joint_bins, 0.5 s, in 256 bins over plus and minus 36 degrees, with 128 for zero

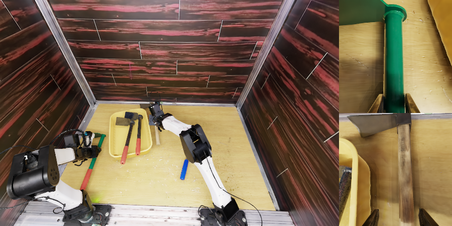R joints 36 141 115 -20 9 26, 531 48 65, 65 27 -71, 19 -96 -20, 46. L joints 24 89 31 0 21 13, 316 376 22, 60 -14 -79, 2 -98 19, 23. Camera -116 -69 826, 68 2 -73, 3 -100 0

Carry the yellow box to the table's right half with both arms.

129 128 132 133 129 128 131 129 110 124 124 126 128 124
